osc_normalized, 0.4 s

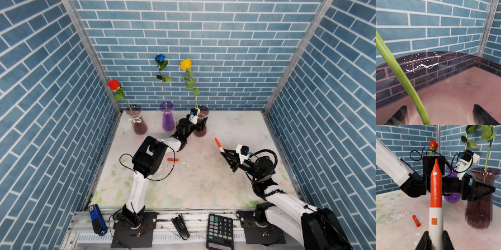R 257 -129 218, 58 81 5, 81 -58 1, 14. L 526 -35 189, 79 -61 0, -61 -79 5, 70. Camera -125 65 888, 64 -2 -77, -1 -100 1

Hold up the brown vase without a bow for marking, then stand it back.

[0.000, 0.000, 0.000, 0.000, 0.000, 0.000, 1.00, 0.001, 0.001, -0.026, 0.000, 0.000, 0.000, 0.39]
